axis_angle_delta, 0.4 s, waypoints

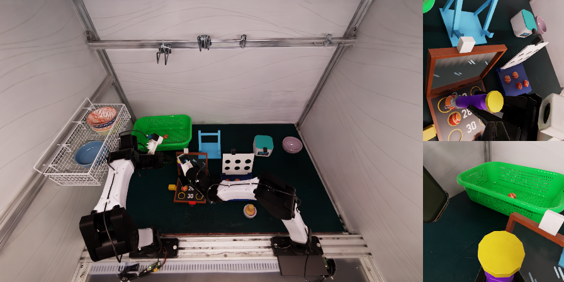R 318 201 162, 77 59 -27, 61 -79 0, 21. L 304 240 236, 42 -71 -57, -34 -70 62, 0. Camera -129 57 874, 65 0 -76, -1 -100 -1

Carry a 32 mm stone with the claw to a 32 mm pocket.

right position: -0.2 0.3 -1.7; rotation: 0.37 0.00 -0.93 2.2; gripper: 0.0
left position: 1.7 -0.8 -1.5; rotation: 0.02 0.08 1.00 2.7
